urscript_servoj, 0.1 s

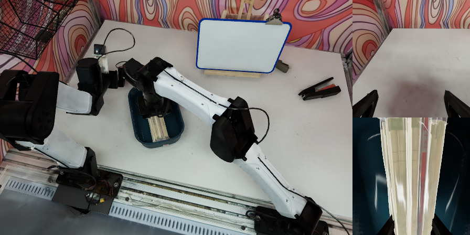R joints 62 153 148 -79 3 35, 256 160 42, 11 7 -99, 45 -89 -1, 43. L joints 7 86 22 42 -4 4, 379 369 92, 90 20 -39, 19 -98 -8, 91. Camera -126 -4 716, 49 12 -86, 22 -98 0
servoj([1.0906, 2.6650, 2.5802, -1.3799, 0.0567, 0.6139]) # right
rq_move(136) # right
servoj([0.1278, 1.4959, 0.3791, 0.7285, -0.0648, 0.0720]) # left
rq_move(0) # left

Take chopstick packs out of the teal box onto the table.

servoj([1.0914, 2.6536, 2.5615, -1.3691, 0.0549, 0.6149]) # right
rq_move(142) # right
